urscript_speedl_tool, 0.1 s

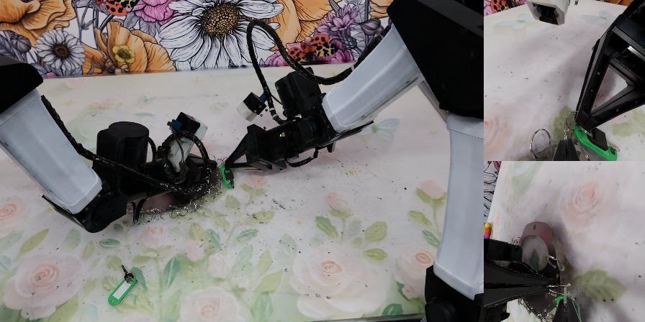R -29 476 473, -82 55 11, 54 73 42, 1. L -72 478 467, 72 36 59, 63 -1 -77, 2. Camera 512, -1 71 71, 100 2 0

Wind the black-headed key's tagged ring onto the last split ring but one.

speedl(in_tool([-0.002, 0.002, 0.004, 0.00, 0.00, 0.00]), a=5) # right
rq_move(255) # right
speedl(in_tool([0.000, 0.000, 0.000, -0.02, 0.03, -0.02]), a=5) # left
rq_move(255) # left
